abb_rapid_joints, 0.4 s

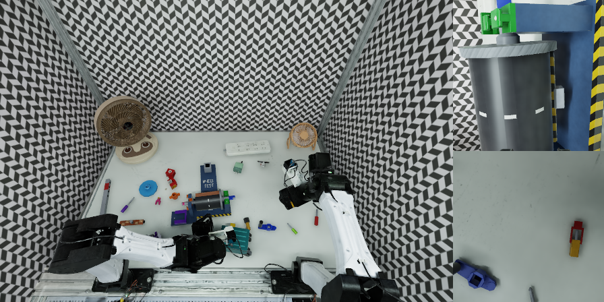R joints -6 64 59 -62 -14 -28, 250 -289 184, 38 19 -91, 42 -91 -1, 92. L joints -81 94 37 1 -59 33, 192 19 96, 89 -15 -43, -44 -3 -90, 24. Camera -114 -60 871, 64 1 -77, 1 -100 -1
T_ROB_R: MoveAbsJ [-6.0,64.0,59.0,-62.3,-13.5,-27.8], vmax, fine, tool0;
T_ROB_R: g_MoveTo 92.0;
T_ROB_L: MoveAbsJ [-81.0,94.4,37.1,0.9,-59.2,32.8], vmax, fine, tool0;
T_ROB_L: g_MoveTo 24.1;

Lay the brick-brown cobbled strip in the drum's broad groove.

T_ROB_R: g_MoveTo 92.4;
T_ROB_L: MoveAbsJ [-81.0,93.0,37.8,-0.7,-60.6,31.2], vmax, fine, tool0;
T_ROB_L: g_MoveTo 24.5;
